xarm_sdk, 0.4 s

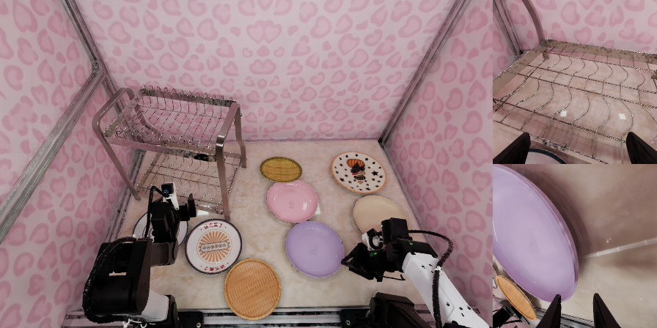R 154 -250 55, 20 45 -87, -46 -74 -49, 28. L 381 317 107, 95 4 -32, 5 -100 3, 94. Camera -116 64 895, 64 0 -77, -1 -100 -1
right.set_servo_cartesian([154.3, -249.9, 55.0, -150.6, 3.6, -29.9])
right.set_gripper_position(257)
left.set_servo_cartesian([381.1, 316.6, 107.4, 175.5, -71.0, 7.1])
left.set_gripper_position(850)

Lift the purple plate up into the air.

right.set_servo_cartesian([170.8, -244.6, 40.6, -149.8, 0.6, -30.3])
right.set_gripper_position(253)
left.set_servo_cartesian([381.1, 316.6, 107.5, 175.5, -71.0, 7.1])
